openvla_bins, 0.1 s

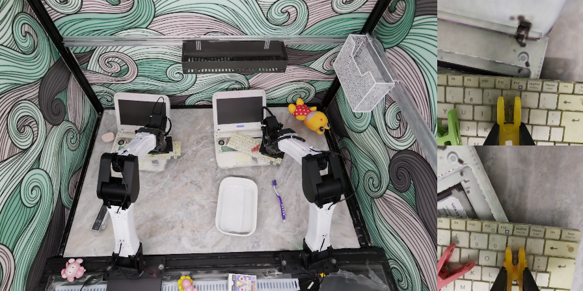R 232 30 1107, 11 22 97, 95 28 -17, 14. L -246 15 1104, -6 19 98, 99 -10 8, 18. Camera 987, 1 -53 -84

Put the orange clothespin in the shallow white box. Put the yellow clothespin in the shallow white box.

128 122 121 130 128 128 0 128 122 121 131 128 127 0
